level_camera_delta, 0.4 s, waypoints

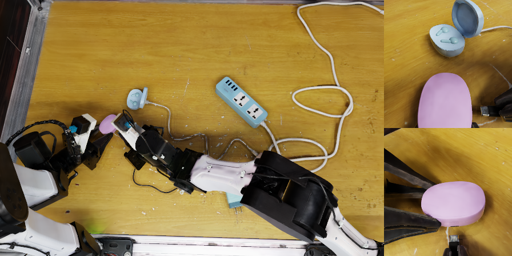R -182 769 243, -74 45 50, 60 10 80, 8. L -241 773 256, 55 41 73, 80 0 -60, 37. Camera 793, -1 95 33, 100 1 0

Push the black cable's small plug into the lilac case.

R500505500499502498493 L500500500500500500493
